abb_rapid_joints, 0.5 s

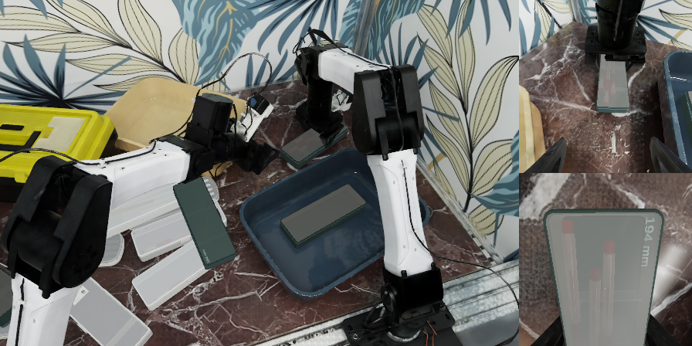R joints -3 136 116 -66 7 64, 473 -344 25, 4 -12 -99, -92 -39 1, 67. L joints -45 130 98 0 16 9, 410 -173 112, 36 -78 -52, -90 -43 2, 79. Camera -134 10 704, 61 -20 -77, -30 -95 1
T_ROB_R: MoveAbsJ [-2.7,136.4,116.1,-66.5,7.3,64.2], vmax, fine, tool0;
T_ROB_R: g_MoveTo 66.7;
T_ROB_L: MoveAbsJ [-44.9,129.7,97.9,0.1,16.3,9.4], vmax, fine, tool0;
T_ROB_L: g_MoveTo 78.7;

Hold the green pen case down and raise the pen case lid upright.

T_ROB_R: g_MoveTo 61.8;
T_ROB_L: MoveAbsJ [-46.8,140.8,111.6,-2.8,16.2,9.8], vmax, fine, tool0;
T_ROB_L: g_MoveTo 77.6;
